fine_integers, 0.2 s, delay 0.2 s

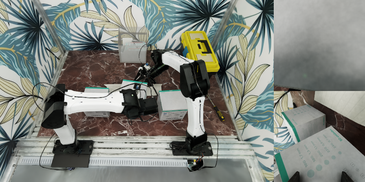R 320 -26 138, -33 79 -51, -8 -57 -82, 56. L 172 11 148, 58 10 -81, -17 -95 -24, 55. Camera -200 -34 832, 56 2 -83, 1 -100 -1
32004,-2561,13838,-21364,-1104,4133,5618,17246,1129,14837,-27993,3540,-8855,5470

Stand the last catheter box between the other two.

26483,-1292,8259,-20978,-2282,6324,5490,17079,-869,10608,-27593,378,-10685,5535
